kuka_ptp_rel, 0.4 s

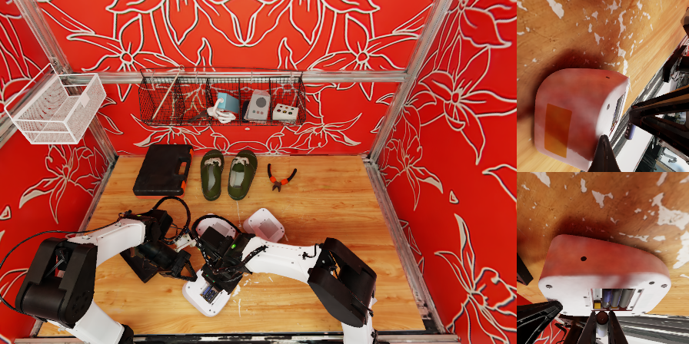R joints 61 109 75 -35 -16 96, 170 86 68, -7 42 -90, -55 -77 -32, 9. L joints -11 94 50 -57 44 15, 192 146 67, -27 -66 -70, -25 -65 71, 0. Camera -110 -45 873, 67 0 -75, 0 -100 0

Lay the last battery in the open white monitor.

R: PTP_REL {A1 0.11, A2 0.85, A3 -0.37, A4 1.32, A5 0.05, A6 0.11}
R: GRIP(0.0)
